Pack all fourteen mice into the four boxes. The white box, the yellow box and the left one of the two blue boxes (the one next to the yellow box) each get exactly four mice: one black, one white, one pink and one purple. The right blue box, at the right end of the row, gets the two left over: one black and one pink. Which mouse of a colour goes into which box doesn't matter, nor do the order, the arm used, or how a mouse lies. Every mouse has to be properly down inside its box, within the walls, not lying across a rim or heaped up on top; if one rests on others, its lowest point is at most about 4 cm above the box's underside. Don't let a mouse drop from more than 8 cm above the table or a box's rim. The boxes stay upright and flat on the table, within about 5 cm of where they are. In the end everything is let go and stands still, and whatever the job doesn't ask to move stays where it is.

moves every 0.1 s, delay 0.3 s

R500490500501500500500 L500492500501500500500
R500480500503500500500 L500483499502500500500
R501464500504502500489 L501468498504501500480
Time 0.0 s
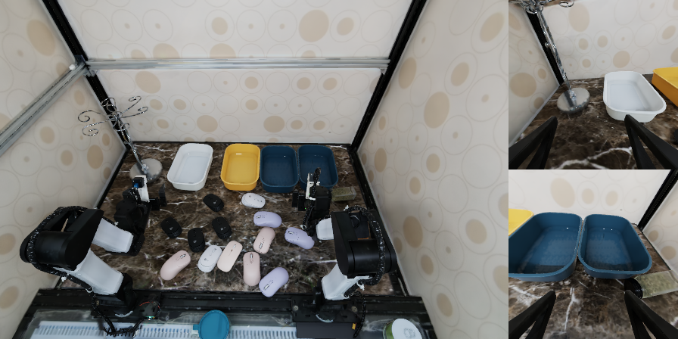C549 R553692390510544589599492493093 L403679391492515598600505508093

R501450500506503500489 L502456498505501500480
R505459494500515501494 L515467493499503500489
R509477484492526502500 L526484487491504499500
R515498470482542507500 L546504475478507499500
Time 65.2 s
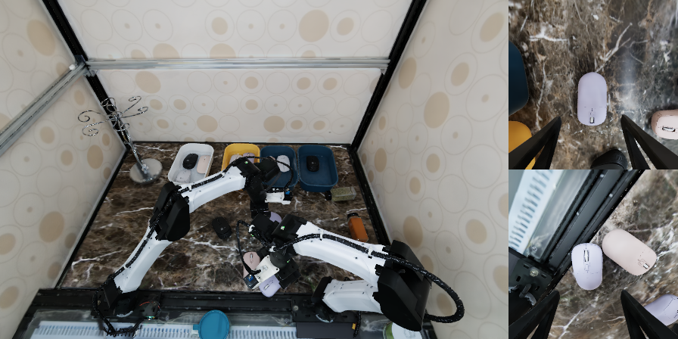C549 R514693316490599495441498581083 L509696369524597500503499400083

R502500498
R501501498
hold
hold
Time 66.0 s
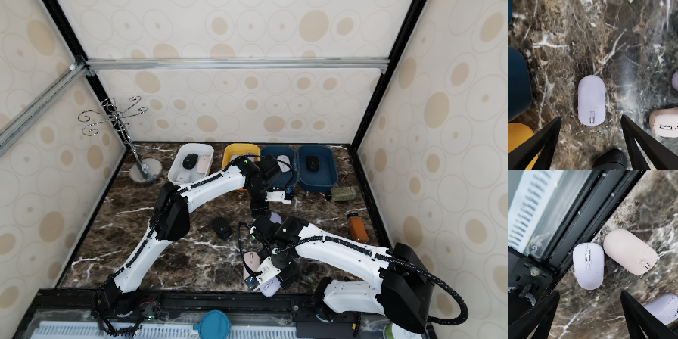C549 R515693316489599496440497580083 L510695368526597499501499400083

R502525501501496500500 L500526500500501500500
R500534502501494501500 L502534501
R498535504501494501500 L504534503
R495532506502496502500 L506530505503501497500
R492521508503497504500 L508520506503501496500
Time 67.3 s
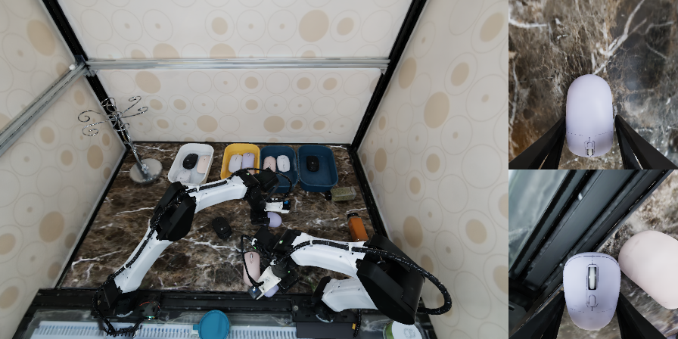C549 R516709315490599496435496576065 L510710368526597499500499400066

R500500501499500500478 L500501501500500500478
R500500501499500500487 L500501500500500501487
R500500500499500500487 L500501500500500501487
R500500500499501499487 L500501500500500501487
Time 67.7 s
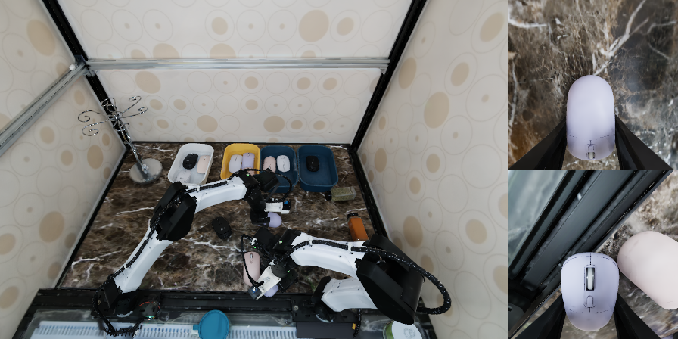C549 R516709315489599496435496576058 L510710368526596499500499400058

hold
hold
hold
hold
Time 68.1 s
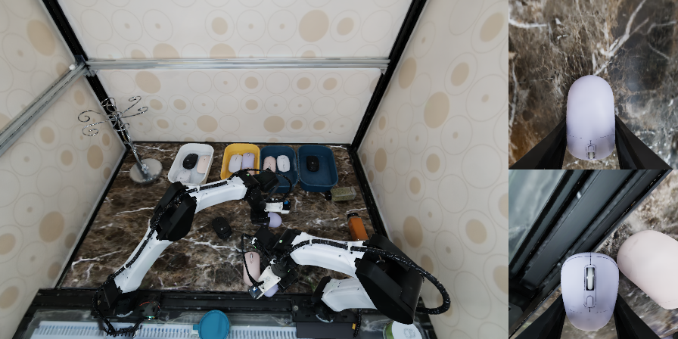C549 R516709315489599496435496575058 L510710368526596499500499400058

R500490500 L499489500
R501480501 L498478500
R503457515501510501490 L489448506499495500490
R504438529503519503490 L481421512500489499490
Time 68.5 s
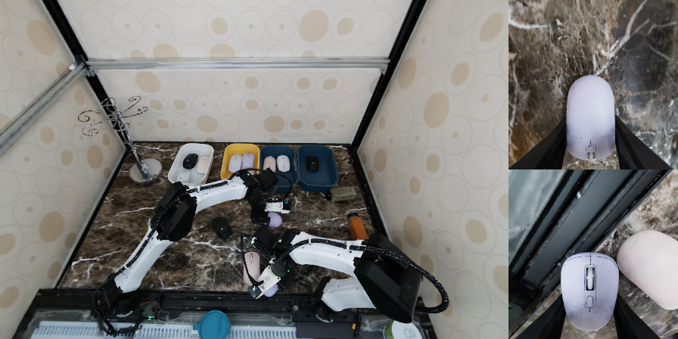C549 R516709315490599496435497576058 L510710368526596499500499400058

R509441553504535504490 L462412525499478498490
R516456566504547503490 L441411535497467498490
R521476575502556502490 L424423543496458497490
R518485581504559502490 L419435547496454497490
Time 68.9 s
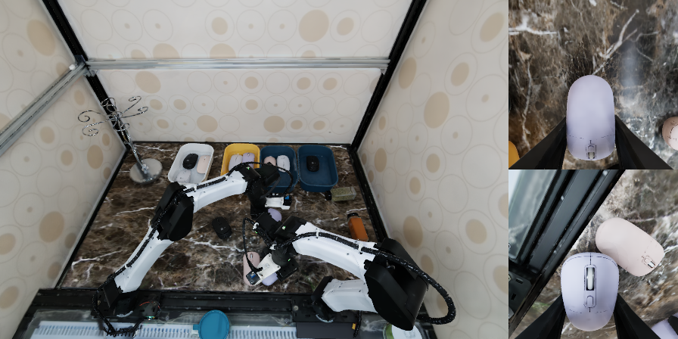C549 R516699321488599498442494581058 L509704368524597497501497400058

R513484589507562502490 L420452545497452496490
R510481596511564502490 L422466541496453496490
R510478601513566501490 L423477540496453496490
R513478601514568499490 L425480544499452494490
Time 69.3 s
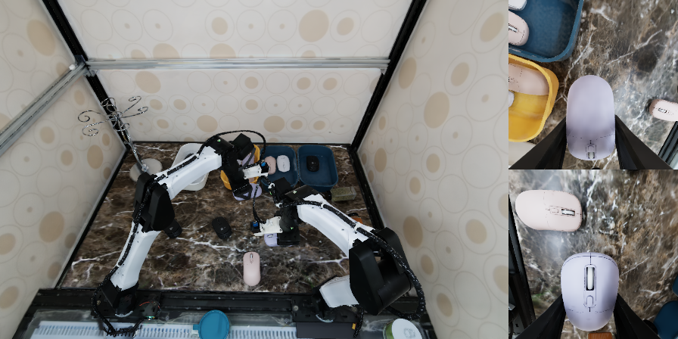C549 R523689344488599507493492599057 L491684383525597502536493407058

R515479599513569497490 L425477546501452494490
R517480597512571496490 L426473547503452493490
R519483588510569494490 L432475547505455493490
R521485579508566493490 L437480545506457493490
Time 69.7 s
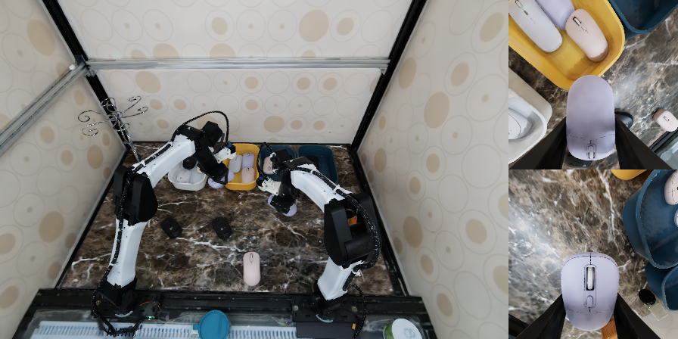C549 R527686377501598521559483579057 L464682399523597506578485439058

R520493553504553493490 L454495536507466494490
R519499530501541494490 L468512529507475496490
R517500502498526495490 L484512518506485498490
R512496492498515495490 L494500512507491498490
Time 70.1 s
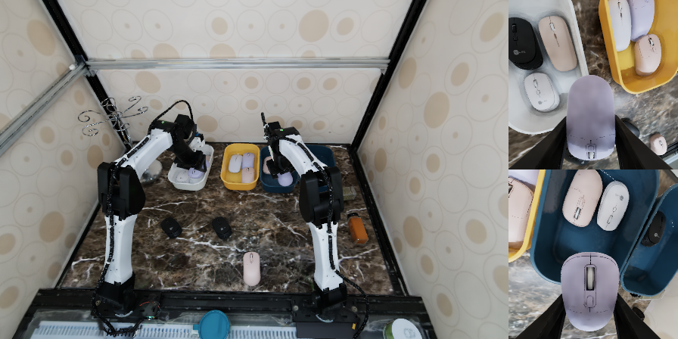C549 R529683410519595524593475526057 L443682413522596514596481479058

R509492490499508496490 L498487513508494498490
R506491496501504496490 L498486510507496499490
R504490500503503497490 L497485507506497500490
R503490502504502497490 L497485506506497500490
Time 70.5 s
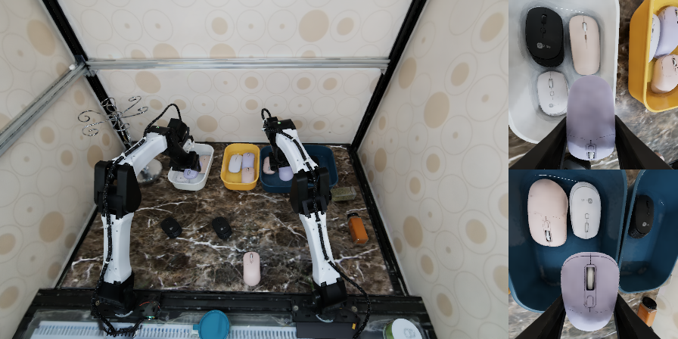C549 R532685414527595515596473501057 L437689417522596518598479493058

R502490503504501498490 L497486505505497500490
R501491503503500499490 L498486503504498500490
R501492503 L498486502504499500490
R500493502 L499489501
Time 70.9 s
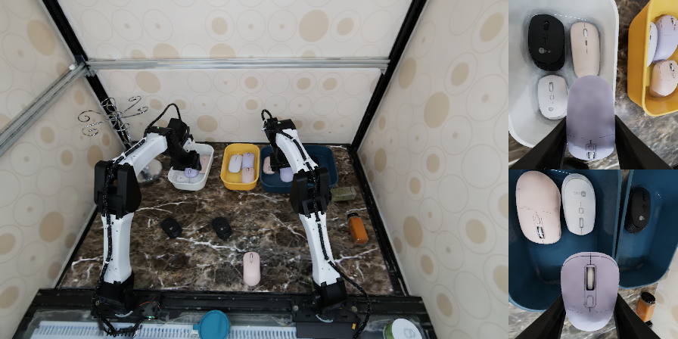C549 R534685413529595514596470499058 L437689419522595520598479495058

R499496500 L499495500
R499497500
R500497500 L500505499
R500497500 L500504499
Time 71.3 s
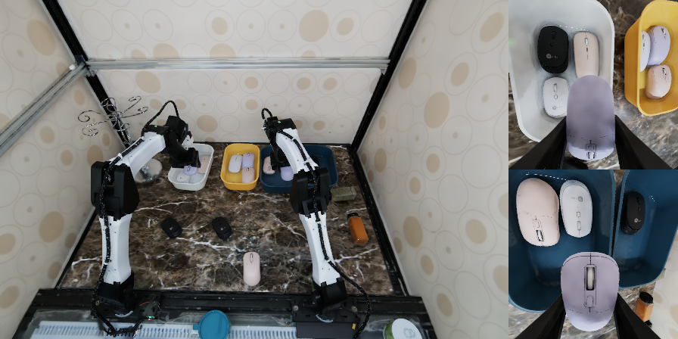C549 R534684413530594515595470498058 L437685419522594524598479495058

R499497500 L500503499
R499497500 L500503499
R499498500 L500503499
L500503499
L500503499
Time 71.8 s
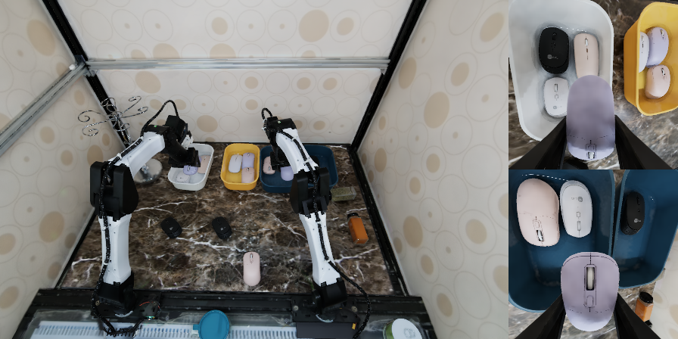C549 R534684413530594516595470498058 L437684419522594525598479495058

L500503499
L500502500
hold
hold
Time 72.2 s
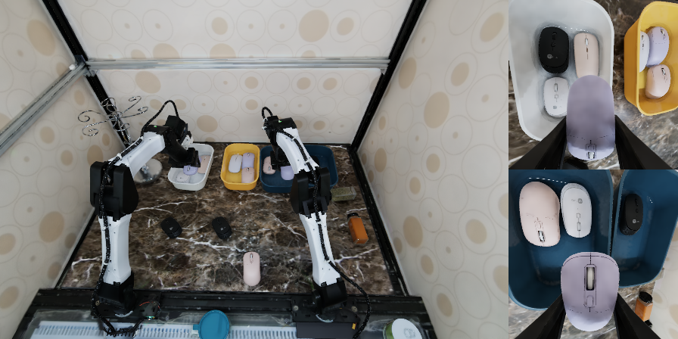C549 R534683413530594516595470497058 L437685419522594524598479495058

R500507501 L501507501
R500512502498501500490 L500511501
R500525504497502500490 L500525503499501500490
R498536507496502500490 L500536504
R498550507494502500490 L500543506500502500490
R498563506492503500490 L500547507500503500490
R499563504492503500490 L500542508501503500490
